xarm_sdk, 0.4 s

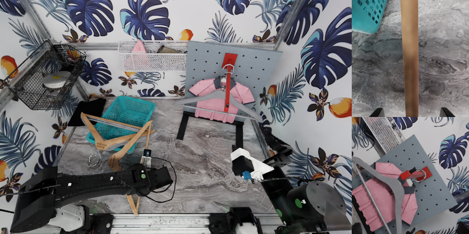R 165 -262 423, 97 25 2, 12 -55 83, 93. L 196 89 82, 56 22 -80, -1 -96 -27, 53. Camera -55 -61 798, 63 0 -78, 0 -100 0
right.set_servo_cartesian([164.6, -262.5, 423.1, 88.5, -34.0, 105.1])
right.set_gripper_position(850)
left.set_servo_cartesian([196.1, 89.0, 81.9, -161.6, -32.7, -10.5])
left.set_gripper_position(483)

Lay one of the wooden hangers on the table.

right.set_servo_cartesian([164.7, -262.5, 423.2, 88.5, -34.0, 105.1])
left.set_servo_cartesian([198.4, 87.1, 86.9, -163.3, -33.1, -10.2])
left.set_gripper_position(486)
